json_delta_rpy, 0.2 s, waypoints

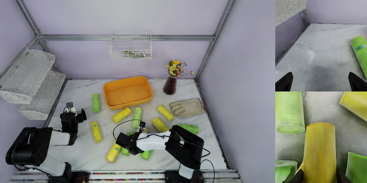R 210 -80 25, 54 -17 -82, -29 -96 1, 42. L 375 346 87, 89 28 -36, 27 -96 -10, 94. Camera -114 -58 883, 63 -1 -77, -1 -100 0

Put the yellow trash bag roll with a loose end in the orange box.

{"right": {"position": {"x": 5.0, "y": -2.3, "z": 53.3}, "rotation": {"roll": -0.3, "pitch": 0.4, "yaw": 0.2}, "grip": 0.16}}
